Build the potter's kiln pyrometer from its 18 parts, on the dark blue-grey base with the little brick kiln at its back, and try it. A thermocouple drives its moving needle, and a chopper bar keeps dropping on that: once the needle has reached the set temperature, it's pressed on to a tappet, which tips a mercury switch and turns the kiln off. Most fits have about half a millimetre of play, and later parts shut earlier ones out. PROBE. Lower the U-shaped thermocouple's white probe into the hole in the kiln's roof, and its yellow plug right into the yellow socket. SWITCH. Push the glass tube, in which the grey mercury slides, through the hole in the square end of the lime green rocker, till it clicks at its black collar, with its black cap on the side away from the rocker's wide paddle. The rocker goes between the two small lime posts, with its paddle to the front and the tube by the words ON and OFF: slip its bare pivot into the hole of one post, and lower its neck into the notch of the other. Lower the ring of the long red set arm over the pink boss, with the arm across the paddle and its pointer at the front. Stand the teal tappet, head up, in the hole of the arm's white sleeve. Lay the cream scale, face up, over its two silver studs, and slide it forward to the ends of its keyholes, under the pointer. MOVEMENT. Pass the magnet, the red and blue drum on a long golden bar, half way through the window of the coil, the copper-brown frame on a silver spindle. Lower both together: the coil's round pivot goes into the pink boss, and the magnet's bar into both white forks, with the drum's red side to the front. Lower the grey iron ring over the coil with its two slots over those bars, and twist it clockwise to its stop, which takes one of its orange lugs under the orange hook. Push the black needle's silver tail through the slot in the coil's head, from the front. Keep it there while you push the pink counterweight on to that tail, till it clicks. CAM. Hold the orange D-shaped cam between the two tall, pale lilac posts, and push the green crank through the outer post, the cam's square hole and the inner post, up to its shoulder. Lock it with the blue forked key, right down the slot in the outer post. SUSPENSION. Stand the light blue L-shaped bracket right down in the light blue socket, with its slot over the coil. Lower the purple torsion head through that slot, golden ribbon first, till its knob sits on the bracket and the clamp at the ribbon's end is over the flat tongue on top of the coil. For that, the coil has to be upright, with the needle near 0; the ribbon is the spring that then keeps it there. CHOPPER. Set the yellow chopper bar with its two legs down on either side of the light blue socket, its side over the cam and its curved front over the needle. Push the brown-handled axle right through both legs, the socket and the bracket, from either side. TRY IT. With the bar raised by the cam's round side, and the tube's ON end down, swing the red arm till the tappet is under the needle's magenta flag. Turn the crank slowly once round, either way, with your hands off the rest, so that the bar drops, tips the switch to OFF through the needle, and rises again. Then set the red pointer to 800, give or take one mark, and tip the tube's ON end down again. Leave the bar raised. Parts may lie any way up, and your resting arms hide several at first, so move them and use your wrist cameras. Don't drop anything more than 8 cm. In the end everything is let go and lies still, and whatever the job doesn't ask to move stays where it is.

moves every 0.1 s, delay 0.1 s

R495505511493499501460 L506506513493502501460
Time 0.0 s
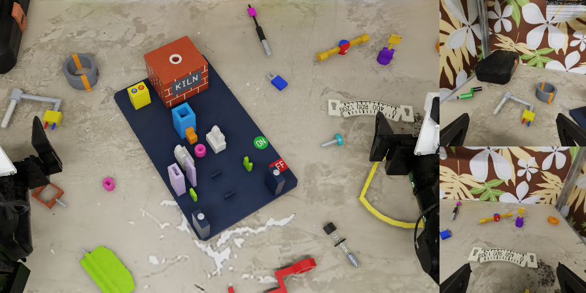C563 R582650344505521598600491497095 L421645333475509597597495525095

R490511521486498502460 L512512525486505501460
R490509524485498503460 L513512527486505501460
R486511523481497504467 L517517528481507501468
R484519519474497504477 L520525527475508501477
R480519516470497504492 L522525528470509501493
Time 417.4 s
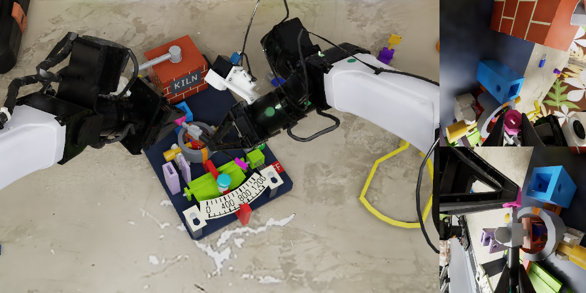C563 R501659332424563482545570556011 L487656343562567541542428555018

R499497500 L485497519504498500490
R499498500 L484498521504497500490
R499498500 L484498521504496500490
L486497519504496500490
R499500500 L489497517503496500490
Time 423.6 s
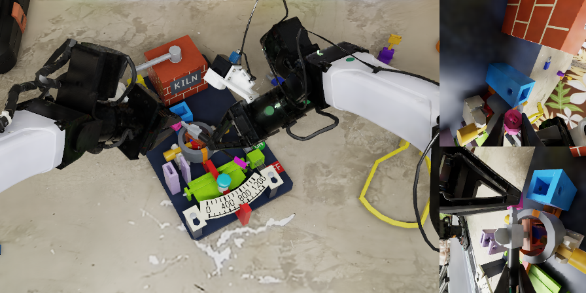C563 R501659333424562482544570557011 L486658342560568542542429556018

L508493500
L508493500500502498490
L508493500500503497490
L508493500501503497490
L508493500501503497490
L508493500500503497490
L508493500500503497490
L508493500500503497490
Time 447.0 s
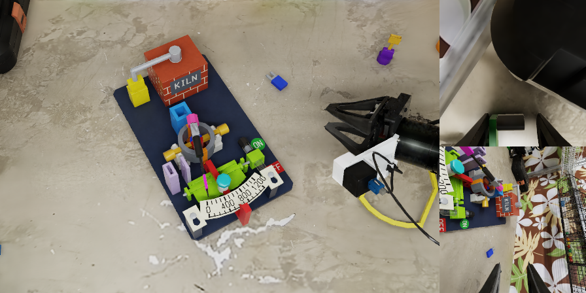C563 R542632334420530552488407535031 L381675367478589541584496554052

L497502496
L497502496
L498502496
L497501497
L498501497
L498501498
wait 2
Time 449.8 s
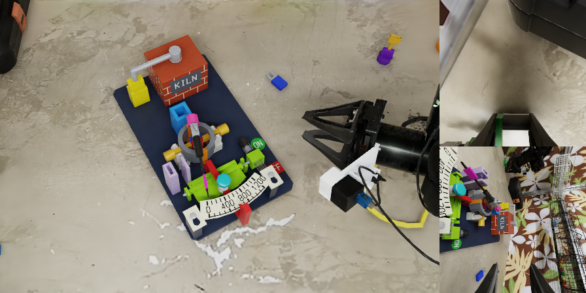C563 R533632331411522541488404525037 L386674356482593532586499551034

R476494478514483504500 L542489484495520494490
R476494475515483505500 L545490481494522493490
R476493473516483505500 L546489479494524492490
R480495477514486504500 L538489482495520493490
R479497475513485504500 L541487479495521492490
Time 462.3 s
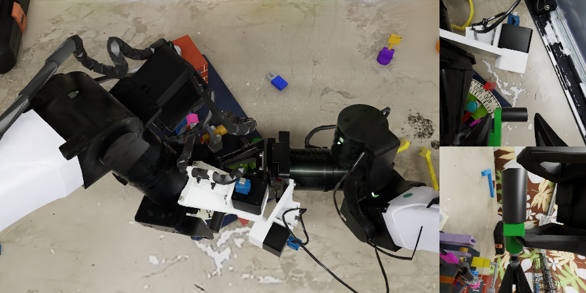C563 R500632314401508507492400497006 L501632296551584483468500405047

R501504498 L485482506490479497500
R501505498 L490483504489476495500
R501506498 L493482505489475493500
R501507497 L495485506489474493500
R502508497 L496490508488473493500
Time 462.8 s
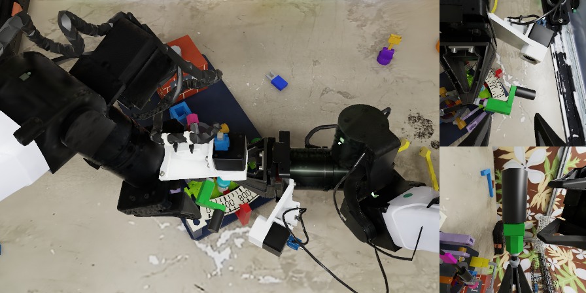C563 R500632314401507507492400496006 L496627300556582489493492401047

R502509497 L497492509487473492500
R502510497 L497491509487473491500
R502510497497501499495 L497489510488474490500
R502511496497501499495 L498488510488474489500
R502511497497501499495 L498488510488475489500
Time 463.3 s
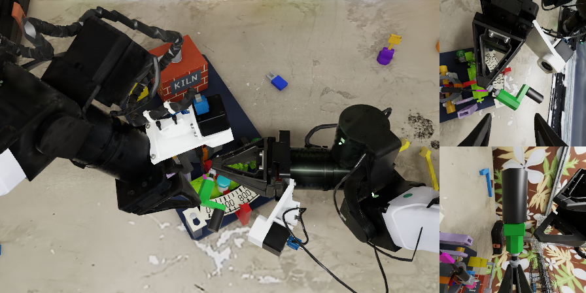C563 R500631314400507507493400495006 L493626303562578496523477406047

R502510498497501499495 L498489510488475489500
R501508499 L498489510488475489500
R501506500 L497489510487475488500
R500506500 L497488510487475487500
R500505500 L497488511487476487500
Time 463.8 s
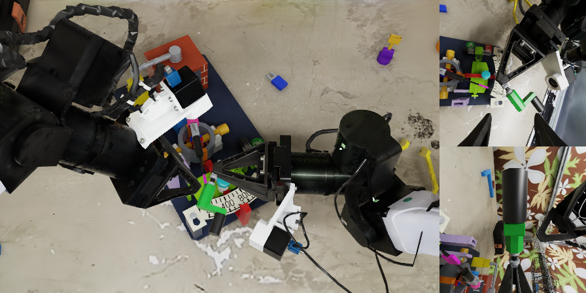C563 R501633313401507507493400497006 L492625305569573505548460421047

R499504501 L497488511488476487500
R499502500 L497487511488477486500
L496487510487477486500
R500500501500501500495 L496486510487477485500
R500499503500502501495 L496487510487478485500
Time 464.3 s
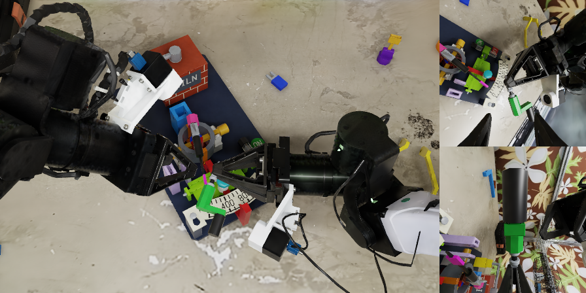C563 R501634313401508507492400498006 L490624308573567513561444443047

R501497512495509502495 L496487510487478485500
R501494520490515504495 L496487510487479484500
R502492525486519506495 L496486510487479484500
R503490528485521508495 L495486510487479483500
R506489529484522511495 L495485510487480483500
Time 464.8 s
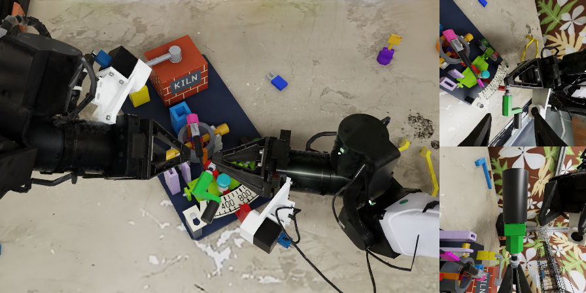C563 R501633318402506519495400507006 L489622310578559523563426476047

R508488529484522512495 L494486509487480483500
R510485529484522515495 L494485509487481482500
R511481529486522516495 L494486509487481482500
R510479526488519517495 L495485509487482481500
R509478522491516517495 L495485509487483481500
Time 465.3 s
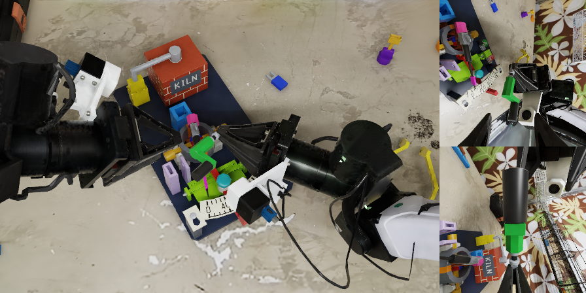C563 R503630328410500543513404526006 L487620312580551532552415506047

R507483516494511513495 L496486507492487485500
R505486510497507509495 L496486507492488485500
R503489506500504505495 L497487507491487484500
R502491504501502503495 L500490508493489486500
R501492503502502502495 L504493507496492489500
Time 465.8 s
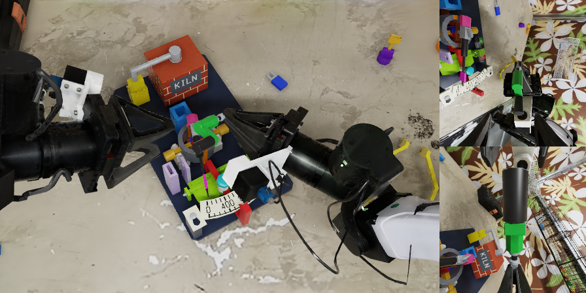C563 R505627332415495553526409532006 L486619314581544538535411527047

R501492502502501502495 L506493508500495491500
R500492502502501502495 L507495508502497493500
R500493501 L507498508502497494500
R500494501 L508500508502498495500
R499496500 L506500507503498496500
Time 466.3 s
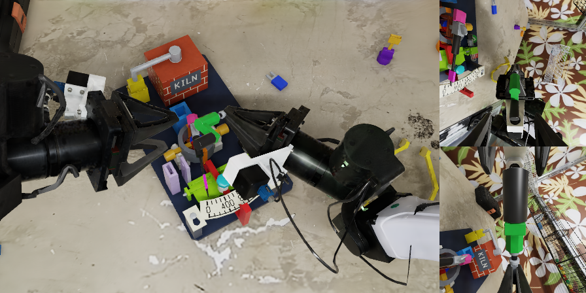C563 R506626332416493554527409531006 L488618315583539540527409533047

R499496500 L504498506503498497500
R499497500 L502497505504498498500
R500497501 L500497504503498498500
R500497501 L500498504503498499500
R500498501 L499499504503498499500
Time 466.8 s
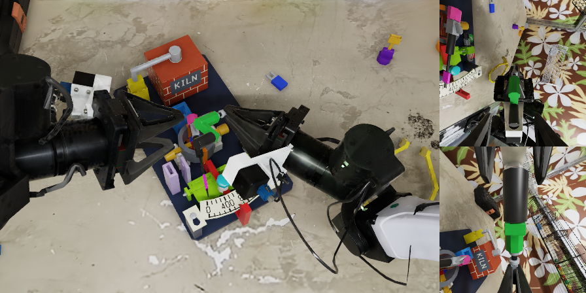C563 R506626333416493554528409530006 L490619316583537541524409533047

L499499503503498499500
L499499502503499499500
L500498501
L500497501
L500497500
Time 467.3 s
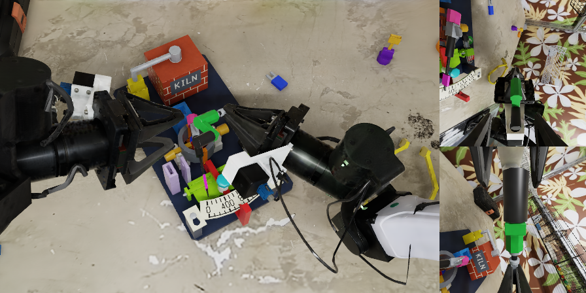C563 R506625333416492554528409530006 L490619317583536542524408532047

L500498500
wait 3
L506496506501500499500
L513493513502501497500
L513493513502501498500
L516496515
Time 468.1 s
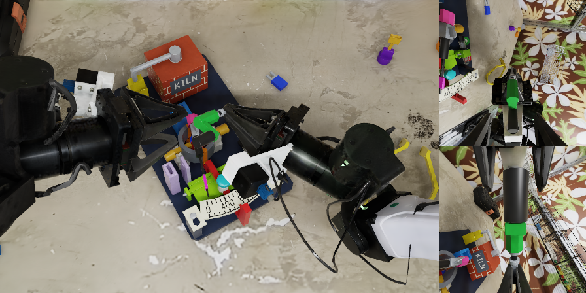C563 R506625333416492554528409530006 L491619318584535542523408531047

L517495514502499498500
L517495514502499498500
L515498512
L512497511501499499500
L511497509
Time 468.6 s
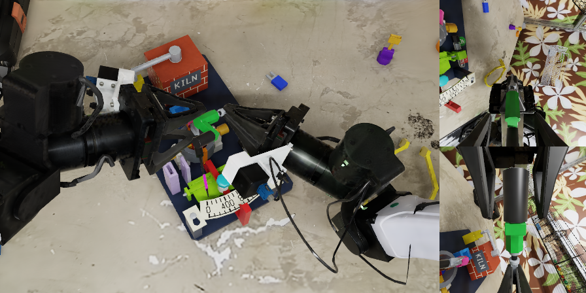C563 R506625333416492554528409530006 L497621321584535541523408531047

L509496508
L506498506501500500500
L503500505500500500500
L502503504
L502503504499500501500
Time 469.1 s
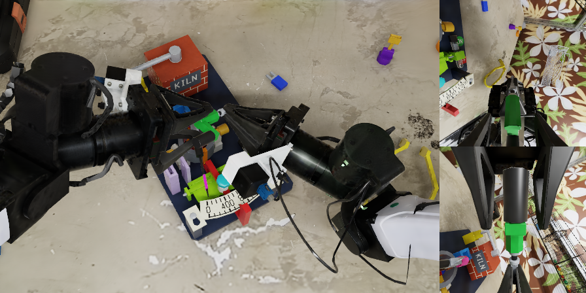C563 R506625333416492554528409530006 L499622321584534541523408531047

L502504504
L501504504
L501504504
L501503503
L501503503
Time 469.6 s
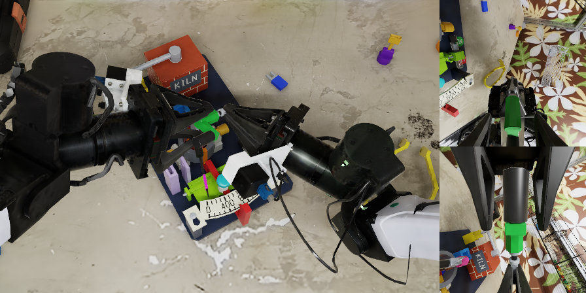C563 R506625333416492554528409530006 L499622322584535541523408531047

L501502503
L501499502
L500497502
L500497501
hold
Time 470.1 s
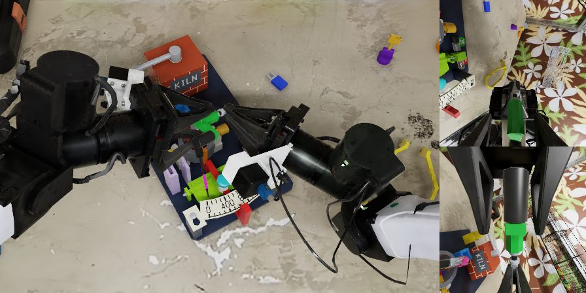C563 R506625333416492554528409530006 L499623322584536541523408532047

hold
hold
L500500500500500500460
L500500500500500500460
L500500500500500500472
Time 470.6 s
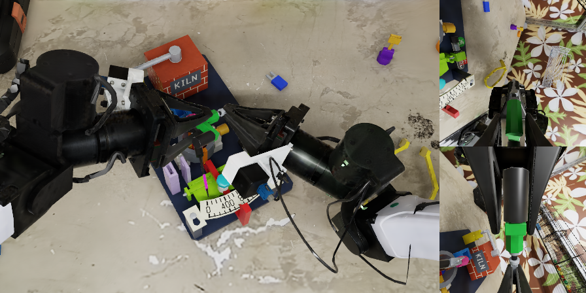C563 R506625333416492554528409530006 L499623322584536541523408532027

L500500500500500500485
L500500500500500500485
L500500500500500500485
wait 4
R500499499501500500514
R499499499501499500514
R510500492500498499511 L500500499501501500490
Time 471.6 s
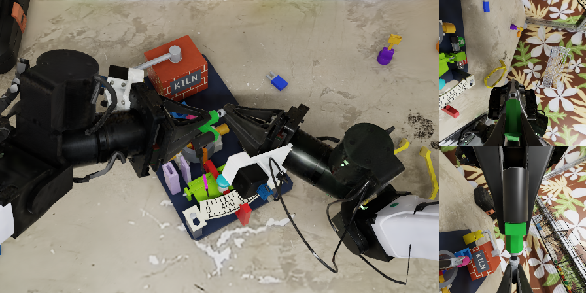C563 R506625333416492554528409530013 L499623322584536541523408532015

R521501485499498499500 L501500499502502501490
R525489485498498498500 L495502499508504503490
R523479489495499497500 L490506499512505505490
R514478494494499497500 L488507499513506505490
R511481501490502496500 L485509497515507506490
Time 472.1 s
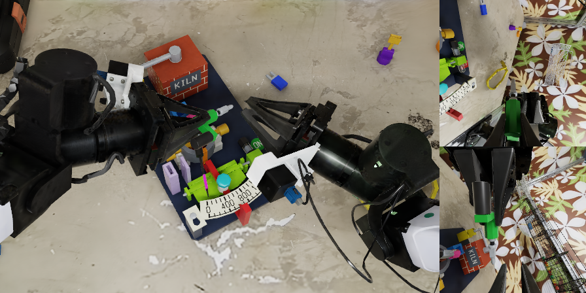C563 R512618330416490554529408527018 L499623323584535541526407526015

R512486510486506495500 L485508494517508506490
R513492513485508494500 L487504493517508505490
R520509518481512493500 L486503492520510505490
R526529522477516491500 L484502493523511505490
R533546525474519490500 L482504492525512506490
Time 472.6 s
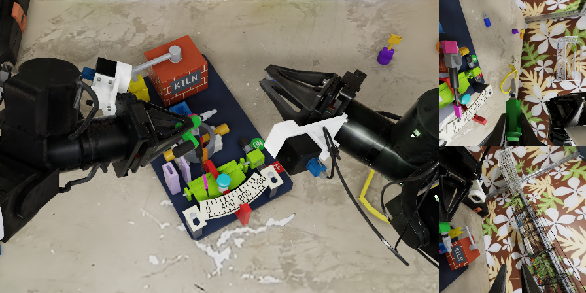C563 R517603331419492558529409529018 L493628323583537541536407510015

R536548524474520490500 L482505491526512507490
R537546521476519491500 L485503490526512507490
R536542518479518492500 L486503489526512507490
R528535512483514494500 L490501490521510505490
R528536509483513494500 L490501490521510505490
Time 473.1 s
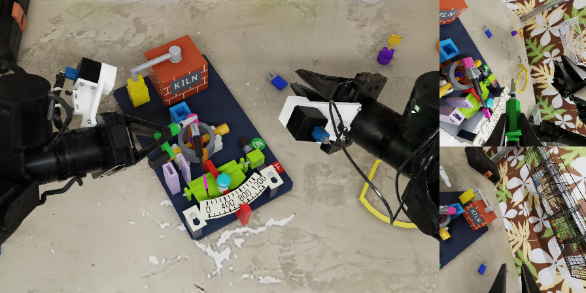C563 R531618340436520574528416547018 L485632322584535542547414479015

R530538508483514494500 L489501490523511505490
R527534507485513495500 L490502490520509504490
R529537506484514495500 L489503490521510505490
R531540506483514494500 L490502489522510505490
R528537505484513495500 L491501490520509504490
